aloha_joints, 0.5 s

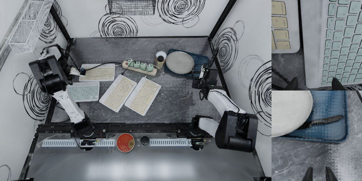R joints -10 62 26 -10 4 2, 286 -360 81, 65 -17 -74, -23 -97 3, 22. L joints 20 117 89 -67 -1 109, 318 451 54, -15 0 -99, -99 -6 15, 49. Camera -168 28 854, 45 0 -89, -1 -100 -1
[0.343, 2.035, 1.545, -1.169, -0.012, 1.907, 0.53, -0.179, 1.076, 0.453, -0.182, 0.068, 0.035, 0.24]

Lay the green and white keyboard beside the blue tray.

[0.342, 2.039, 1.544, -1.161, 0.004, 1.915, 0.54, -0.178, 1.014, 0.502, -0.077, 0.031, 0.014, 0.24]
